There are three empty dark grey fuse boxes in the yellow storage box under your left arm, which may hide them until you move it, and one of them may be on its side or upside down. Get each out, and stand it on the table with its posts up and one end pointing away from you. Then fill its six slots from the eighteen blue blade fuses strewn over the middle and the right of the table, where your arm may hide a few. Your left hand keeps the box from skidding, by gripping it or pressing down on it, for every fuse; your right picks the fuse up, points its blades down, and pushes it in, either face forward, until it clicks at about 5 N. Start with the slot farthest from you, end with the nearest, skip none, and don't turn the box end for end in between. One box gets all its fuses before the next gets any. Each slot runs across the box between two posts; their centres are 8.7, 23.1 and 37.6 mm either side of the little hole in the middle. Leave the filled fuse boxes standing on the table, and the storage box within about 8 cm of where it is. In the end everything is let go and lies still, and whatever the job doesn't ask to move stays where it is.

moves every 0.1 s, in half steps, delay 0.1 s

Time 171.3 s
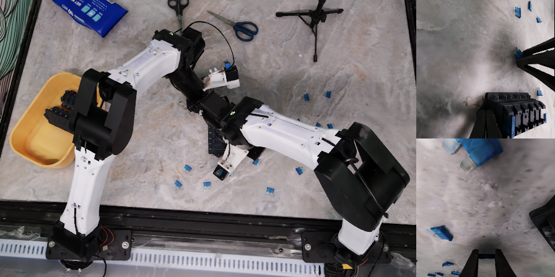C572 R525708318519596518423504564017 L504708336557570458510443419000

R493422507507502505490 L480540504503502514500
R494426505507508511490 L480540504503502514500
R494430505510514515490 L480540504503502514500
R494438505513524525490 L480540504503502514500
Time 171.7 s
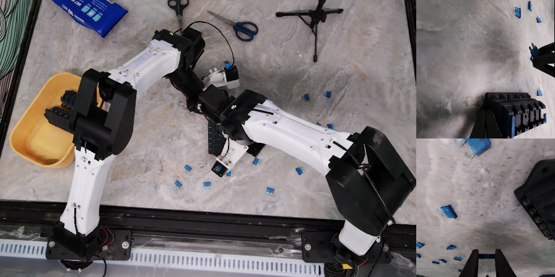C572 R524701319518597519424502565017 L504708336557570458510443419000

R491442507515532533490 L480540504503502514500
R489448507516538539490 L480540504503502514500
R487456507518542540490 L480540504503502514500
R481458510518544542490 L480540504503502514500
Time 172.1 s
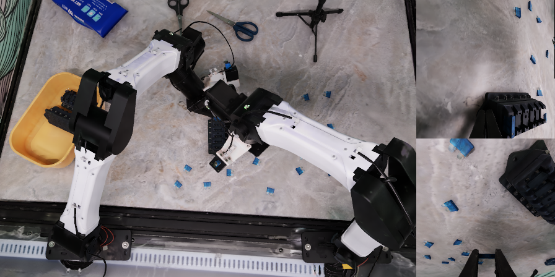C572 R524695318510597522434490574017 L504708336557570458510443419000

R477458512520546544490 L480540504503502514500
R476458516521546546490 L480540504503502514500
R472456517521546548490 L480540504503502514500
R470456519523546550490 L480540504503502514500
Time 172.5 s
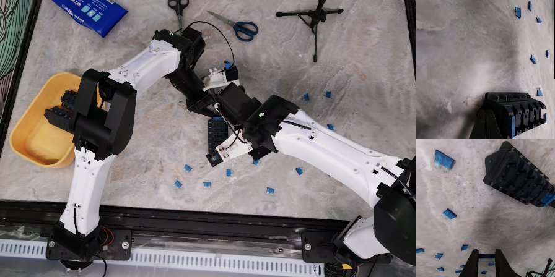C572 R524693317500596526453477585017 L504708336557570458510443419000

R468454521523546550490 L480540504503502514500
R466454521523548550490 L480540504503502514500
R460452522523546550490 L480540504503502514500
R460454522525546552490 L480540504503502514500
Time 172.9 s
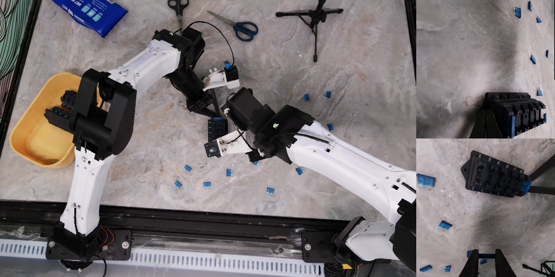C572 R523691317490593534478464591017 L504708336557570458510443419000

R458452522525546552490 L480540504503502514500
R458450522527546552490 L480540504503502514500
R456448526527548552490 L480540504503502514500
R459448528529548551490 L480540504503502514500
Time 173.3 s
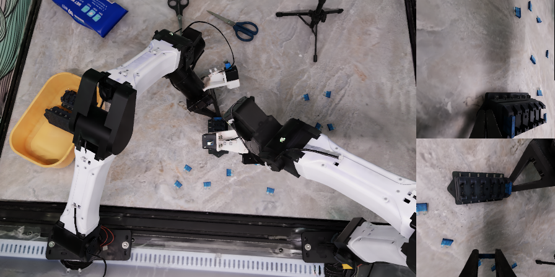C572 R520690316482589543503457590017 L504708336557570458510443419000

R461446530529550551490 L480540504503502514500
R463444532529550553490 L480540504503502514500
R461442534531550553490 L480540504503502514500
R463442534532550555490 L480540504503502514500
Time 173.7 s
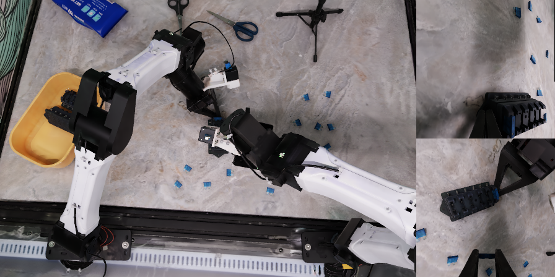C572 R517689317479582553529453584017 L504708336557570458510443419000

R461440532532550555490 L480540504503502514500
R463440534532552557490 L480540504503502514500
R463438534532552557490 L480540504503502514500
R467442535532552557490 L480540504503502514500
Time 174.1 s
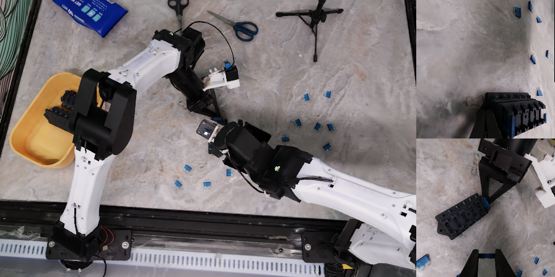C572 R513688317478573564553453571017 L504708336557570458510443419000

R469448533530552555490 L480540504503502514500
R471456533530552555490 L480540504503502514500
R473458531527552554490 L480540504503502514500
R475458531530552555490 L480540504503502514500
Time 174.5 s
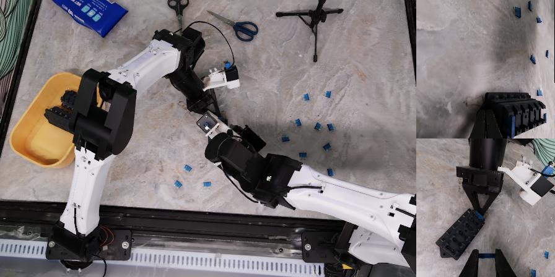C572 R510687319481563575574459553017 L504708336557570458510443419000

R477456532530554555490 L480540504503502514500
R477456532530554557490 L480540504503502514500
R479454532530554557490 L480540504503502514500
R477450532532552559490 L480540504503502514500
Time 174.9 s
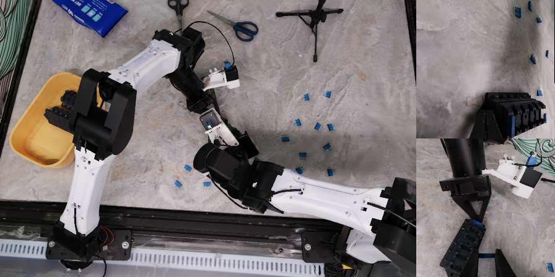C572 R508689321489555583589469533017 L504708336557570458510443419000

R475446533532552561490 L480540504503502514500
R477452532532546555490 L480540504503502514500
R479462532529540549490 L480540504503502514500
R483474534524530540490 L480540504503502514500
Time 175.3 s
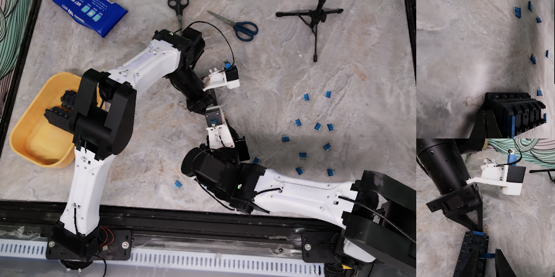C572 R507689323498547588598483511017 L504708336557570458510443419000

R485482532521522532490 L480540504503502514500
R485474528519514526490 L480540504503502514500
R484474526518510522490 L480540504503502514500
R488476525516510521490 L480540504503502514500
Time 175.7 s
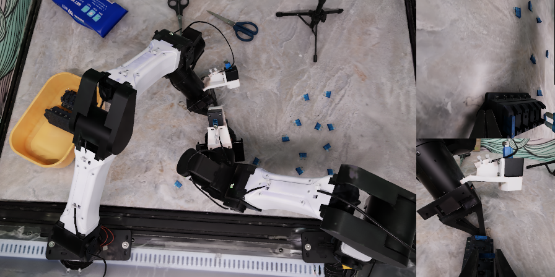C572 R505692325500544590599490504017 L504708336557570458510443419000

R492484525514510517490 L480540504503502514500
R498482522513510513490 L480540504503502514500
R498482518513508513490 L480540504503502514500
R498484518513508513490 L480540504503502514500
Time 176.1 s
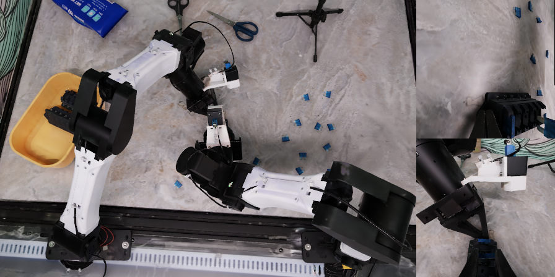C572 R504694326500543590600493503017 L504708336557570458510443419000

R498484518513508511490 L480540504503502514500
R500486516511508511490 L480540504503502514500
R500484516511508511490 L480540504503502514500
R500482516511508511490 L480540504503502514500
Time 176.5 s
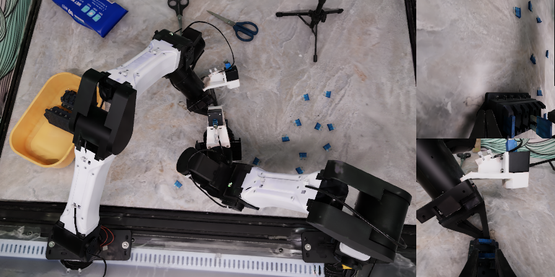C572 R504695327500543590600493503017 L504708336557570458510443419000

R498482516511508511490 L480540504503502514500
R499480514511506511490 L480540504503502514500
R499478514511506511490 L480540504503502514500
R499476514511506511490 L480540504503502514500
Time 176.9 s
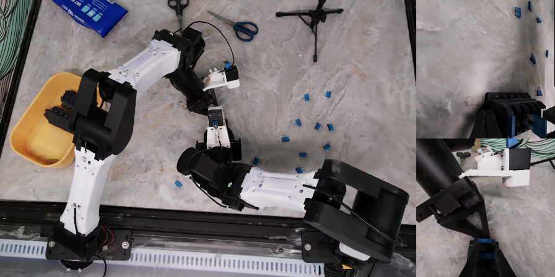C572 R505696327500543590600494503017 L504708336557570458510443419000

R495474515511506511490 L480540504503502514500
R497476512511506509490 L480540504503502514500
R499480508509506505490 L480540504503502514500
R499486506506504503490 L480540504503502514500
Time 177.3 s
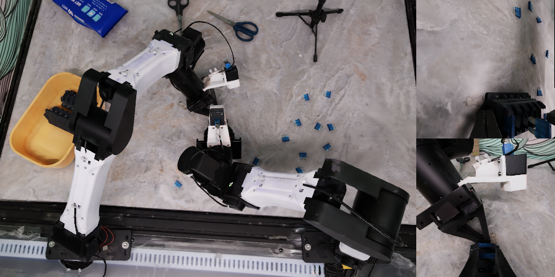C572 R504695328500540592600497501017 L504708336557570458510443419000

R498492504 L480540504503502514500
R496494502 L480540504503502514500
R498498502 L480540504503502514500
R496498500 L480540504503502514500
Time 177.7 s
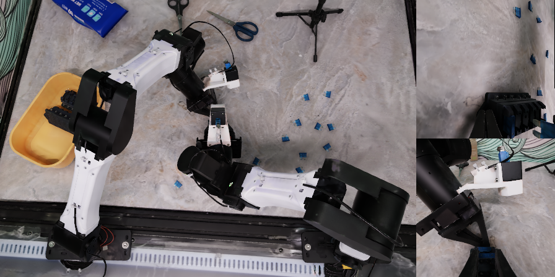C572 R505693328501538593600498499017 L504708336557570458510443419000

L480540504503502514500
L480540504503502514500
L480540504503502514500
R502504498 L480540504503502514500
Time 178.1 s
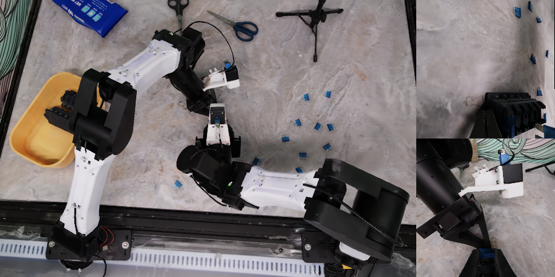C572 R504693329501537593600499499017 L504708336557570458510443419000

R502504498 L480540504503502514500
R500506498 L480540504503502514500
R498508500498498500490 L480540504503502514500
R498512500498498498490 L480540504503502514500
R498514498 L480540504503502514500
R498516498496498498490 L480540504503502514500
R498516498496498496490 L480540504503502514500
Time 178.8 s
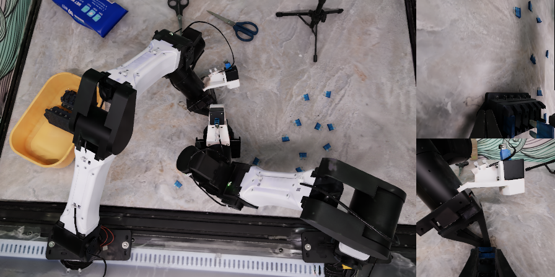C572 R504694329502538593600497499017 L504708336557570458510443419000

R498516498 L480540504503502514500
R498516498 L480540504503502514500
R498516498496498498490 L480540504503502514500
R498516498496496498490 L480540504503502514500
